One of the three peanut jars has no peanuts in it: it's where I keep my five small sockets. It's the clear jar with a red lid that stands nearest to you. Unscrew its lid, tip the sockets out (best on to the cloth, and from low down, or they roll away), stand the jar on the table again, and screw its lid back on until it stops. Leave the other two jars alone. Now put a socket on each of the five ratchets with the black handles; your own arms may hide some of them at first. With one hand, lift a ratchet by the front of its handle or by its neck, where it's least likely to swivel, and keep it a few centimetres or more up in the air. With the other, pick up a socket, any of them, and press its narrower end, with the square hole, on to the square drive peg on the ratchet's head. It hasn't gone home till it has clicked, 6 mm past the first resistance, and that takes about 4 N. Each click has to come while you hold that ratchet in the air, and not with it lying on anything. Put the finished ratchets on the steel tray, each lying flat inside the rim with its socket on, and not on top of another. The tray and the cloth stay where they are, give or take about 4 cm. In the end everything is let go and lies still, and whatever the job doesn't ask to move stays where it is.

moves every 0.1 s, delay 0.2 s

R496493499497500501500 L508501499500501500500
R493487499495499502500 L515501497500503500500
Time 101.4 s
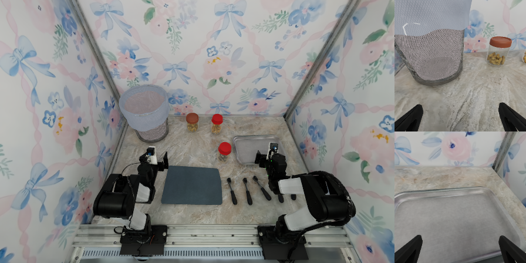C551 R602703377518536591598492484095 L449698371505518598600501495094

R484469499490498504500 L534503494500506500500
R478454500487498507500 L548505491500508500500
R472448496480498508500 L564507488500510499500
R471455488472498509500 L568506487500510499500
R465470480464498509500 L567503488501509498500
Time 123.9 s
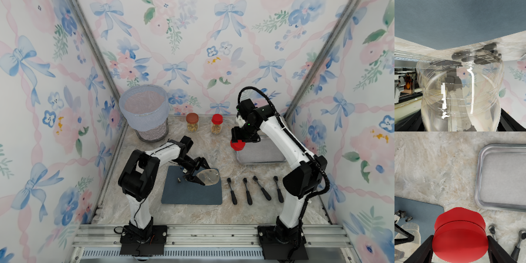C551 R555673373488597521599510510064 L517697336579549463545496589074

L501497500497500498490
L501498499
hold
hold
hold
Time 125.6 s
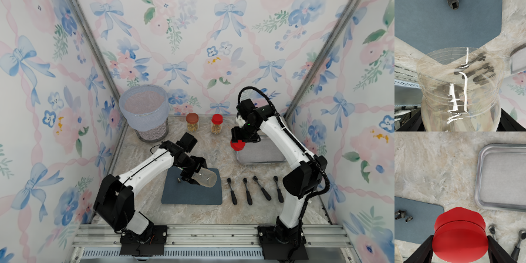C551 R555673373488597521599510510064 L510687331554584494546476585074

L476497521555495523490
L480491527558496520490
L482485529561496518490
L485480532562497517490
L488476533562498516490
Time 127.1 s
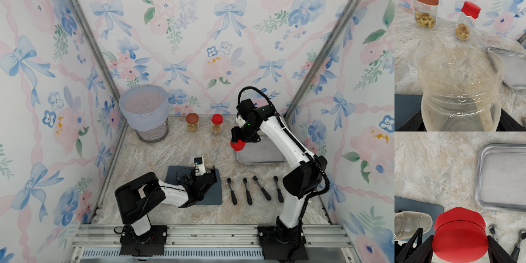C551 R555673373488597521599510510064 L519706355527539588594468485074

L553465549536520507490
L542475539531517507490
L526487523524511504490
L514494514518506500490
R497501501499500499490 L505496506513502497490
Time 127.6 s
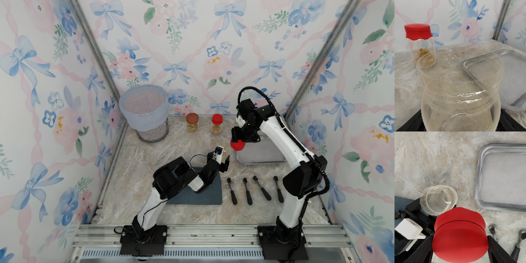C551 R555673373488597521599510510064 L540708377549518585587494452074

R494503503 L500495505511500494490
R487505506498500499490 L497496505508498495490
R482505510498500499490 L495499505506497495490
R475505512498500499490 L494500504505497497490
R471507512497500498490 L493500503504497497490
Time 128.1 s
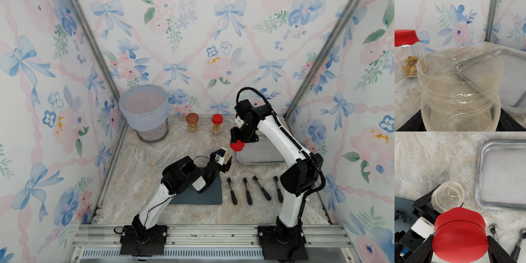C551 R554676374490598518599509509064 L544711379554510583584500445074

R475509509496500497490 L493500503503496498490
R481510506496501497490 L492500503502496499490
R491511501496501496490 L492500503502496499490
R496511499496501496490 L492500503502496499490
R499509499497501497490 L492500503502496499490
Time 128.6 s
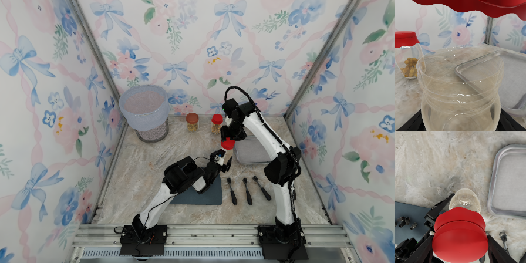C551 R544681379491599513599508509064 L544711379555508583584499445074

R498509500498501497490 L493500503502496499490
R498506500 L493500503501497499490
R498505500 L494500503
R498502500 L495500502
R498502500 L496500501
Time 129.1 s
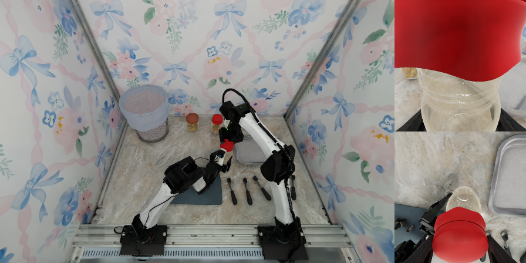C551 R544685379494600508600505508064 L544712379554506584584499446074

R498500500 L498500500
R498500500
R498500500
R498499500
R498499500
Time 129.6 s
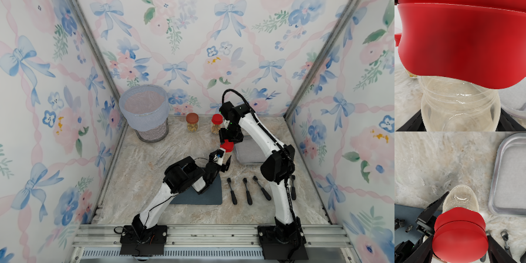C551 R544686379494600507600505508064 L543712380552506585585499448074

R499498500
hold
hold
hold
hold
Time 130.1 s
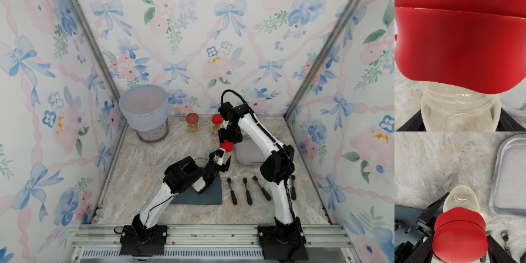C551 R543686379495600508600504508064 L543712380552506585585499448074

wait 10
R500499500499500500490
R500500500
R500504500
R500511499496500498490
R500515499495500498490
R500517500494500497490
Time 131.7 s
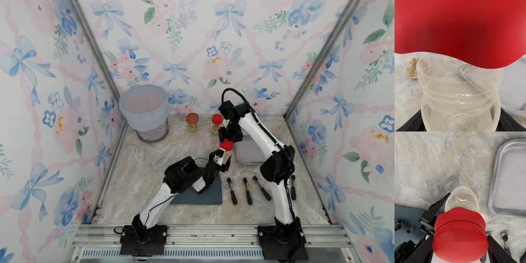C551 R543684379495599510600505508064 L543712380552506585585499448074

R500519499494500497490
R500519499494500497490
R500519499494500497490
R499519501495500498490
R499518500495500498490
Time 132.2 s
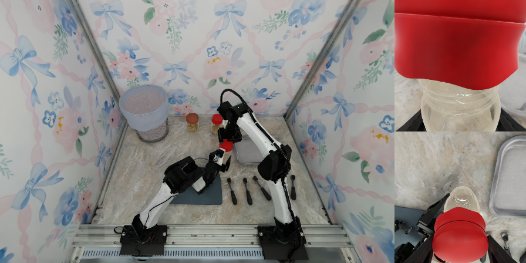C551 R543687380496600507600503508064 L543712380552506585585499448074

R500518499495500498490
R500518500495500498490
R500517500495500498490
R499518500495500498490
R499519499494499497490
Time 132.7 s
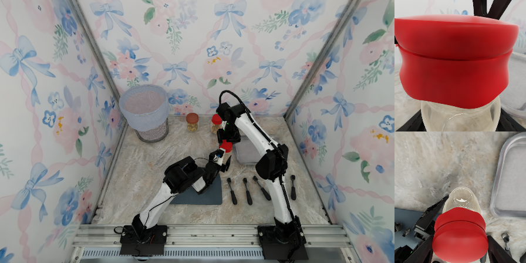C551 R543690380498600504600502508064 L542712380552506585585499448074

R499517499495500498490
R499516499495500498490
R499515499496500499490
R499514500497500499490
R499513500497500499490
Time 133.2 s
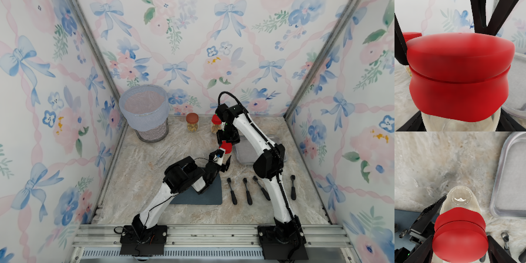C551 R543692380500600501600500508064 L542712380552506585585499448074

R499513499497500499490
R499513499497500499490
R499513499497500499490
R500513499497500499490
R500513499497500499490
R500511499497500499490
R500506499
hold
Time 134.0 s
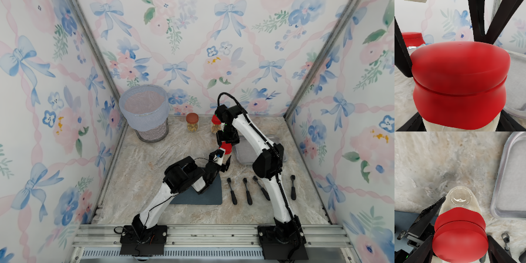C551 R543695380501600500600499508064 L542712380552506585585499448074

hold
hold
R500500501500502500490
R500500500500504500490
R501500500500510500490
R502500500500515500490
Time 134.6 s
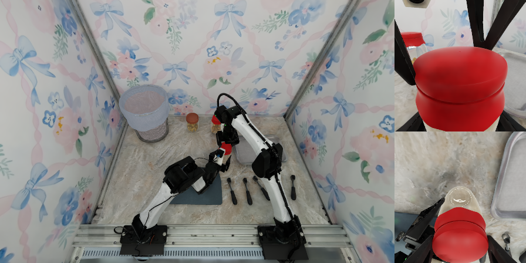C551 R543696380501600499600499507064 L542712380552506585585499448074

R503500500500520500490
R503500499500524500490
R503500498500526500490
R503500497500528500490
R503500497499529500490
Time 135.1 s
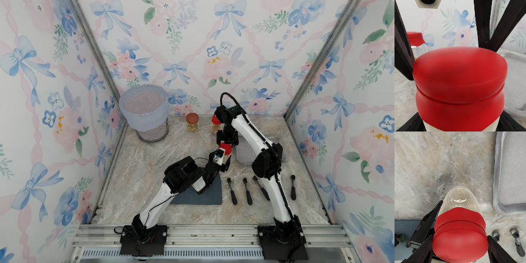C551 R543696380501600499599499489064 L542712380552506585585499448074

R503500497499529500490
R503500497499528500490
R503500497500528500490
R503500497500528500490
R503500496499529500490
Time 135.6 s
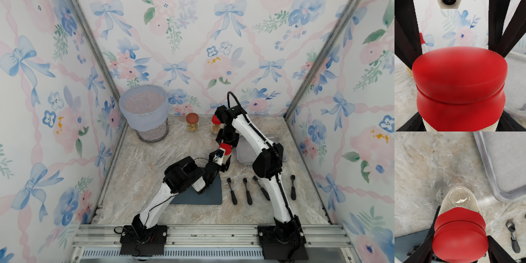C551 R543696380501600499591498458064 L542712380552506585585499448074

R502500497499529500490
R502500496499529500490
R502500497500529500490
R502500497500529500490
R502500496500529500490
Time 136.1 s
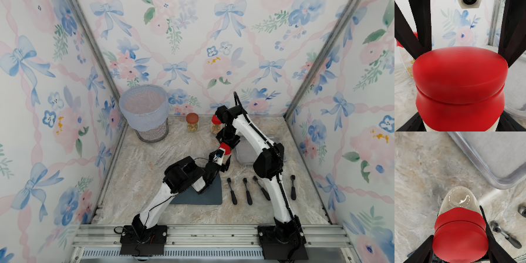C551 R544696380501600499572499431064 L542712380552506585585499448074

R502500496500528500490
R503500496500527500490
R503500497500526500490
R502500497500524500490
R502500497500522500490
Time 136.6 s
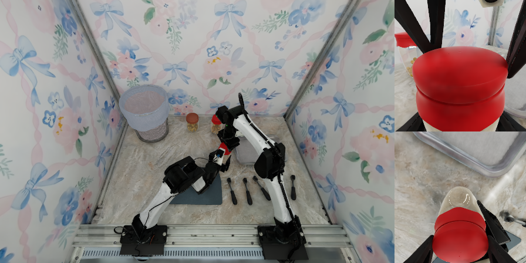C551 R544696379501600499547499412064 L542712380552506585585499448074

R502500497500520500490
R502500497500519500490
R502500497499517500490
R500500500500500500490
hold
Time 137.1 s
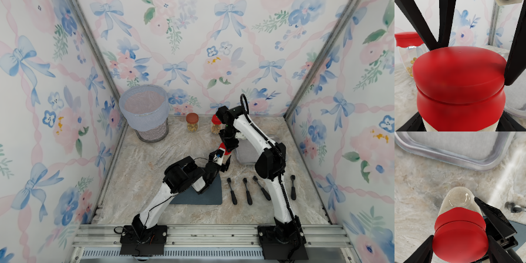C551 R544696379501600499528499404064 L542712380552506585585499448074

hold
hold
R500500500500500500525
R500500500500500500525
R500500500500500500522
R501498500
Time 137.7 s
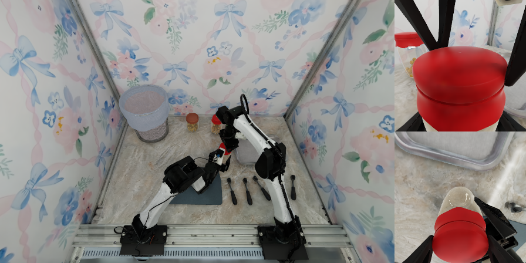C551 R544696379500600499528499404076 L542712380553506585585499447074

R502496499
R502496499
R502493499501500500500 L499500500500499500521
R501489499502500501500 L500500500500499500521
R502481498504501502500 L498499497499499501518
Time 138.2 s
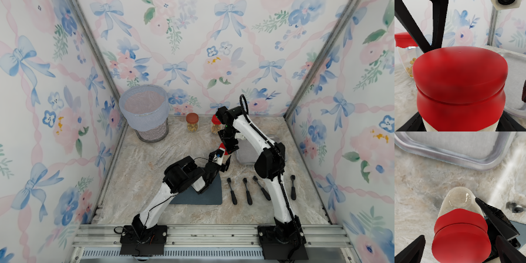C551 R544697379500600499528499404087 L542712380553506585585499447074

R502472497507501503500 L498492493
R505463492510498504500 L493485483499501500500
R507455488512495504500 L490476476497502499500
R515455476515486501500 L489466472497502498500
R521461467517478497500 L489463473497501497500
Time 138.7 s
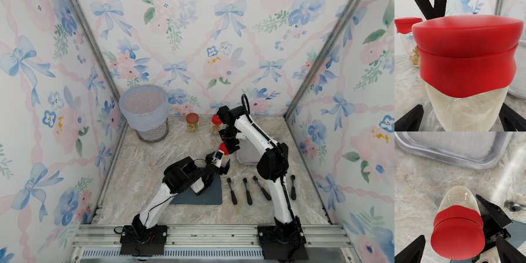C551 R545693378499600501528501404087 L538717377550516585586503449092

R525475455518468492500 L484470471493501500500
R521482455521461489500 L478479469489501503500
R511497460522456487488 L465484469481501509486
R502507468523455487488 L455489469474500513486
R492519473525453486480 L443497468466501518476
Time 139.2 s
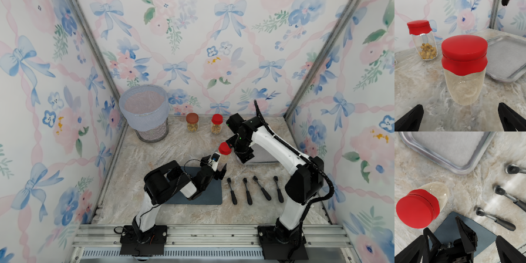C551 R554684358502599515557511418085 L530707364549527583586502448090

R486526475526451485486 L433509467459501523483
R483527476527450485479 L428522463453502527476
R481525478528450487486 L431524459451503528485
R481524485526457490482 L434521454452504526479
R482524490524463492489 L434517451453504524486
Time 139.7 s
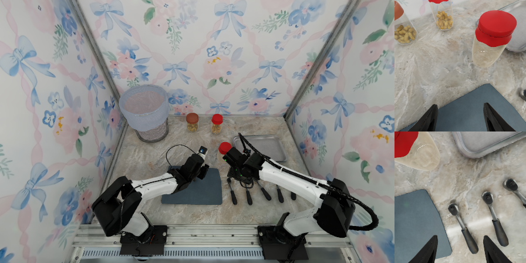C551 R553698337504593535596507472053 L507700356536565567587503451052

R484521501519476496489 L448512456462505519487
R487519507515485500494 L463506464471505513494
R489511512512493503495 L482505474481505507500
R490509512510497503500 L493504485488504503500
R492503509507499503500 L501500494494503499500
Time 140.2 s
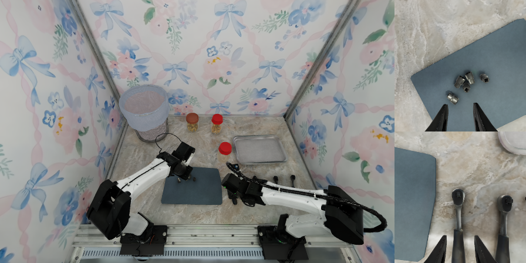C551 R550712330496587550599497512034 L485703344513595529586503450030

R494499508506499503500 L505497501498502497500
R496496506505499502500 L506496504500501496500
R498497505505500501500 L506496506500501496500
R500497504504500501500 L506496506501501496500
R500497504504500501500 L505498504
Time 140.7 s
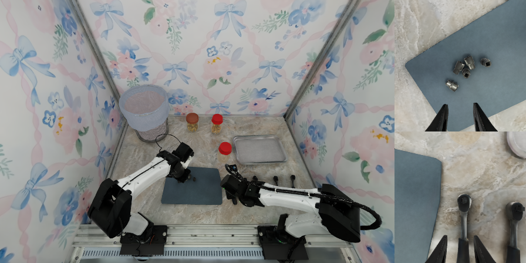C551 R548714332493585553599499514033 L483704340511597521585502448030

R500498503503500501500 L504499502
R499497502 L502499502
R499497502 L501500502
R499497501 L501500502
R500498500
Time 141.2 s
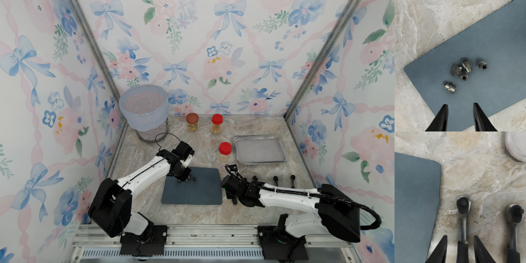C551 R548714333493583555599499514033 L484703341513597521585500447030

hold
hold
hold
hold
L498502499499496501500
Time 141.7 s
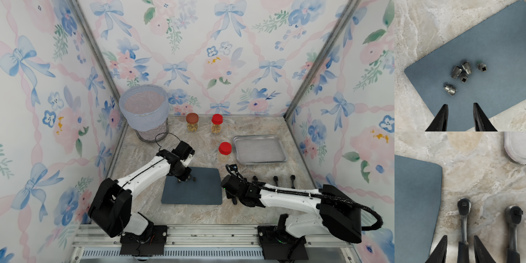C551 R548713333493582556599500514033 L485703342514597522585500447030

L497504498499492501500
L495508497498483501500
L493512495497475501500
L490517494496468502500
L489520493495464502500
L488520493495460502500
L487520492495457503500
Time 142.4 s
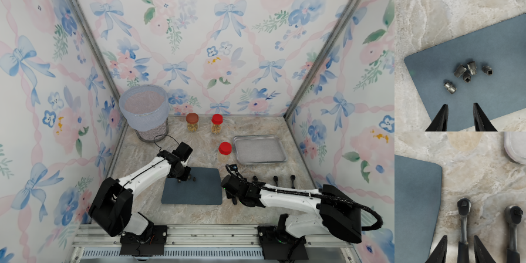C551 R548713333493582556599500514033 L483706341510597522594498467030

L488519492496457503500
L488519492496459503500
L488515492497467503500
L490512493498475503500
L492507494499485503500
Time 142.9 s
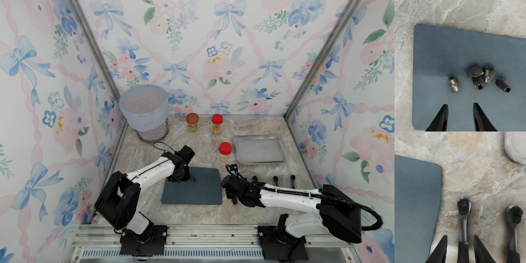C551 R548713333493582556599500514033 L481712340500598518599498514030

L493506495499491504500
L493505494499495504500
L494505494499497504500
L494505494499498504500
L494505494499498504500
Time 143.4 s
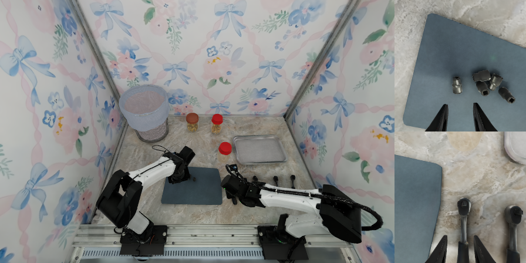C551 R548713333493583556599499514033 L480713339498598517596497529030

L495504495499499504500
L496502497499499503500
L497501498
L498501499
L499500498
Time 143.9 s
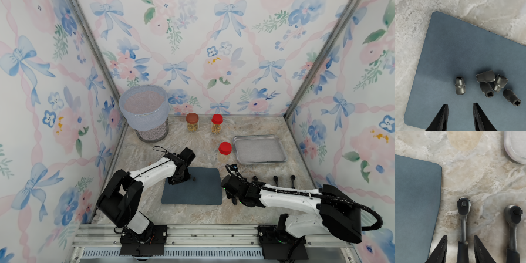C551 R548713333493583556599499514033 L479714339495598517595499531030

hold
hold
hold
hold
hold
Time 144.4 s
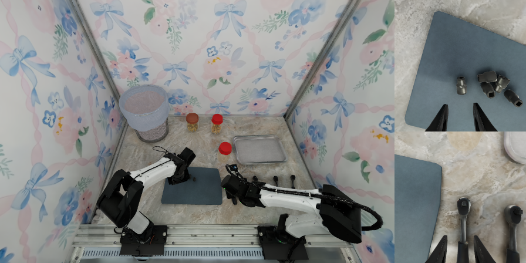C551 R548713333493583556599499514033 L479714339494598517595500531030

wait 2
R500504503 L501504501500499500500
R500508505 L501507501500497500500
R501514509500501500500 L501512502500496499500
R500517511 L502514503501495499500
R500517513 L503513505502495499500
R498513511 L503511507502496498500
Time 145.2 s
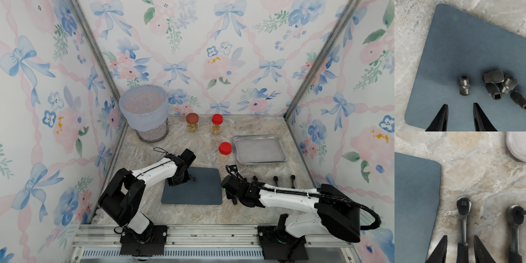C551 R548716333493583555599499514033 L478717337493599515594502533030

R496511509 L503508508503497498500
R496510507 L503507508503498498500
R497510507 L502507507502498498500
R498510506 L502508507
R498510506 L501509507
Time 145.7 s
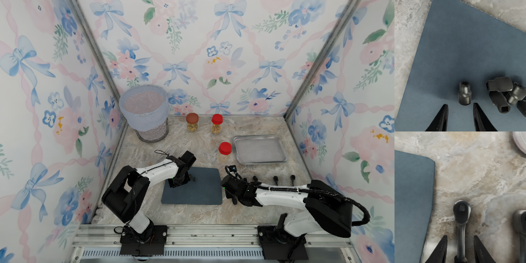C551 R548721335493583555599499514033 L479721337492599515593502536030

R498508505 L502507507
R498506504 L502504506
R499503504 L502501506
R500503504 L501500506
R500503503 L501500505
